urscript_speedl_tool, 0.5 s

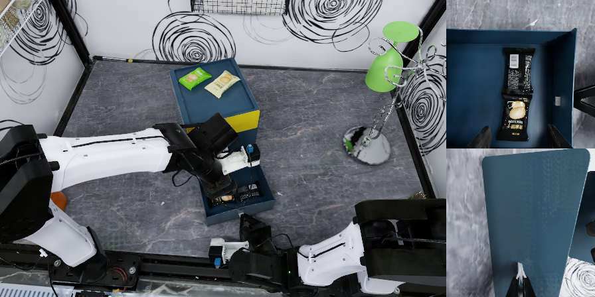R 57 717 253, -29 44 85, -13 -90 42, 4. L 12 658 326, 42 90 11, 30 -3 -95, 53. Camera 763, 0 84 55, 100 0 0

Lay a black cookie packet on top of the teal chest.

speedl(in_tool([0.000, 0.000, 0.000, 0.00, 0.00, 0.00]), a=5) # right
rq_move(255) # right
speedl(in_tool([-0.007, -0.002, 0.006, 0.00, -0.02, 0.00]), a=5) # left
rq_move(106) # left
